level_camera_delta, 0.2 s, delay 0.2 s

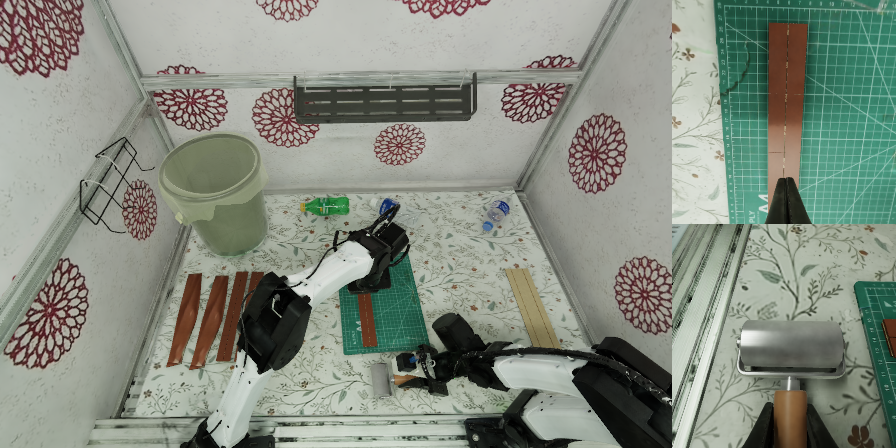R 143 860 242, -74 67 -5, -7 -1 100, 23. L 63 800 455, -1 97 25, 100 -1 8, 0. Camera 878, -1 77 64, 100 2 0

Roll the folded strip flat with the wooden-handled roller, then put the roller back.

R499499500500500500550 L500499500500500500555
